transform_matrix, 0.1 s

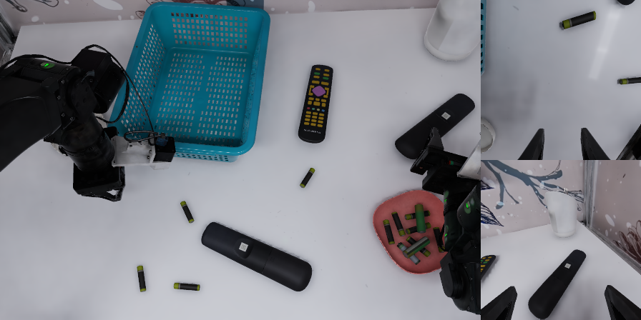R 365 -343 127, 96 -23 -16, -25 -96 -10, 87. L 293 224 102, -7 -3 -100, -97 -23 8, 33. Camera 10 -15 724, 47 4 -88, 3 -100 -3
right matrix: 0.134 -0.251 0.959 0.365 -0.132 -0.963 -0.233 -0.343 0.982 -0.095 -0.163 0.127; gripper: 0.087
left matrix: 0.232 -0.970 -0.072 0.293 -0.973 -0.231 -0.026 0.224 0.009 0.076 -0.997 0.102; gripper: 0.033

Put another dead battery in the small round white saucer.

right matrix: 0.134 -0.251 0.959 0.365 -0.132 -0.963 -0.234 -0.343 0.982 -0.096 -0.162 0.127
left matrix: -0.317 -0.948 -0.033 0.286 -0.948 0.318 0.001 0.173 0.009 0.032 -0.999 0.088; gripper: 0.034
